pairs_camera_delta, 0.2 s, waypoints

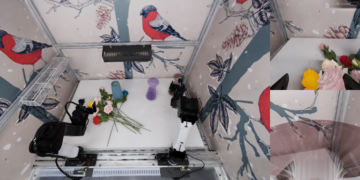R 372 -66 989, 22 -74 64, 98 15 -16, 75. L -373 105 891, -5 -65 76, 100 -5 2, 94. Camera 871, -2 -64 -77

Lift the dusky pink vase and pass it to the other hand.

R: position x=-10 y=-26 z=-43 rotation rx=+1.0 ry=+0.2 rz=-0.2 grip=-20 | L: position x=+0 y=+0 z=+0
